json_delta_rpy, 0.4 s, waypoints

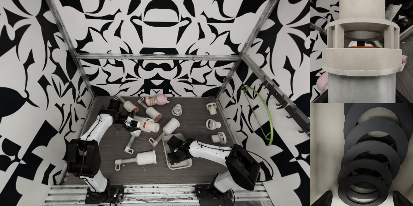R 184 -120 19, 9 3 -100, 29 -96 0, 79. L 347 116 202, 8 -89 -45, -77 24 -60, 71. Camera -91 66 900, 65 -5 -76, -3 -100 4

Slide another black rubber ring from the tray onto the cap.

{"right": {"position": {"x": 0.0, "y": 0.0, "z": 3.9}, "rotation": {"roll": -0.1, "pitch": 0.0, "yaw": 0.2}, "grip": 0.65}, "left": {"position": {"x": -0.1, "y": 0.0, "z": 0.0}, "rotation": {"roll": 0.0, "pitch": 0.1, "yaw": 0.0}, "grip": 0.65}}
